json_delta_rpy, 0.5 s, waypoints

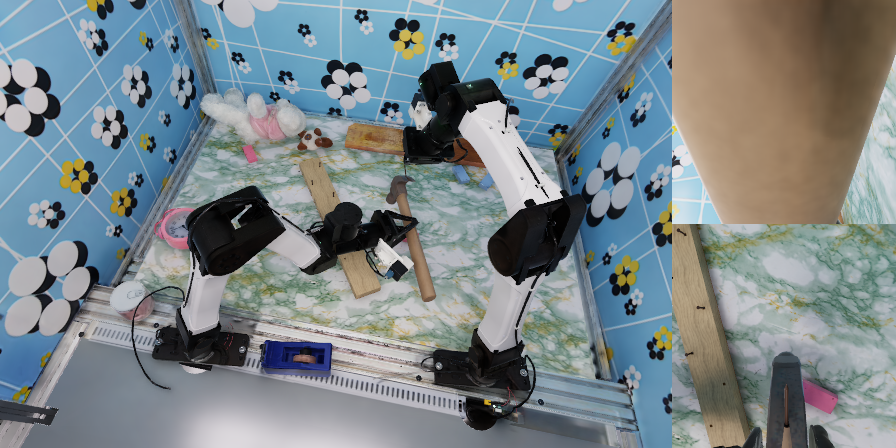R 390 -129 238, 29 21 -93, 20 -97 -15, 25. L 277 -136 138, 39 -91 -13, -3 13 -99, 35. Camera -193 13 851, 54 2 -84, 8 -100 2

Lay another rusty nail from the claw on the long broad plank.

{"right": {"position": {"x": 10.4, "y": 8.4, "z": -43.7}, "rotation": {"roll": -0.8, "pitch": 0.8, "yaw": -0.3}, "grip": 0.26}, "left": {"position": {"x": -0.1, "y": 0.6, "z": -0.8}, "rotation": {"roll": 0.1, "pitch": 0.1, "yaw": 0.0}, "grip": 0.14}}
